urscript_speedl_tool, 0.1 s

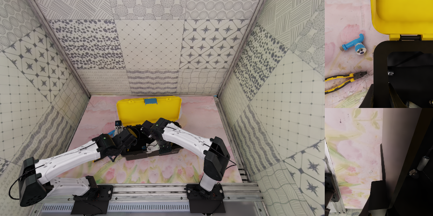R 22 733 306, 17 98 8, -18 -5 98, 17. L -230 721 359, -14 76 64, 99 5 15, 19. Camera 884, 0 77 63, 100 0 0

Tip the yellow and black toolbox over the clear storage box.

speedl(in_tool([-0.019, 0.049, -0.044, -0.27, 0.13, 0.15]), a=5) # right
rq_move(255) # right
speedl(in_tool([0.176, 0.024, -0.062, 0.07, 0.52, 0.20]), a=5) # left
rq_move(255) # left
